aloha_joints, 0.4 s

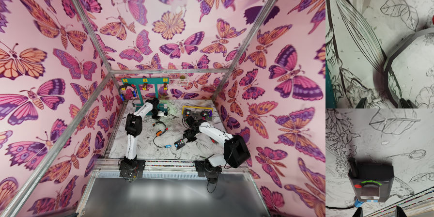R joints 28 85 55 -61 -22 85, 179 -139 79, -18 33 -93, -85 -52 -2, 33. L joints -21 127 109 -68 17 77, 404 101 79, -2 -31 -95, -99 13 -2, 33. Camera -107 35 872, 63 3 -78, 2 -100 -2
[-0.363, 2.210, 1.906, -1.181, 0.297, 1.337, 0.36, 0.481, 1.481, 0.955, -1.059, -0.380, 1.491, 0.37]

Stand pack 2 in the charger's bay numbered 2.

[-0.363, 2.212, 1.905, -1.195, 0.304, 1.336, 0.37, 0.501, 1.540, 0.993, -1.043, -0.374, 1.539, 0.38]
